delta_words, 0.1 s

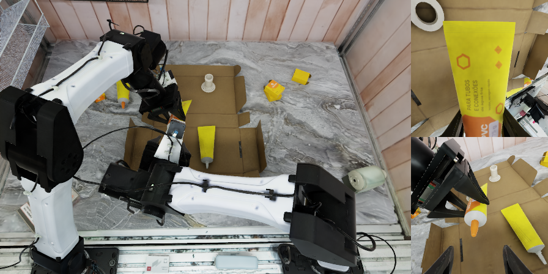R -70 560 266, 7 48 88, 95 24 -21, 57. L -63 586 353, 48 86 -19, 88 -48 4, 40. Camera 702, 3 89 45, 100 -3 0

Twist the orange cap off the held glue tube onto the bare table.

R right 3 down 1 away 11 tipaway 4 cw 4 tipright 1 open 1 L right 8 down 2 near 6 tipnear 2 tipright 1 close 10
